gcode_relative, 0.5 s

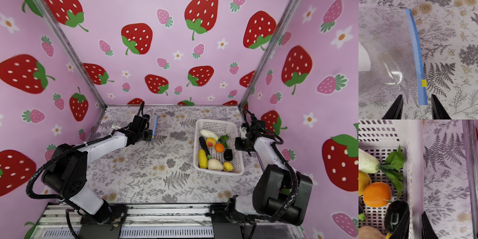R 313 -403 109, 38 -3 -92, -14 -99 -3, 17. L 408 139 101, 59 -13 -80, -22 -97 -1, 37. Camera -51 -55 796, 64 0 -77, -1 -100 0

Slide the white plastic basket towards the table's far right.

T1 G91 G1 X-0.3 Y-0.4 Z-2.5 A-0.2 B-0.2 C0.2 S45.1
T2 G91 G1 X54.3 Y-19.9 Z-41.5 A0.1 B-0.2 C2.0 S36.4
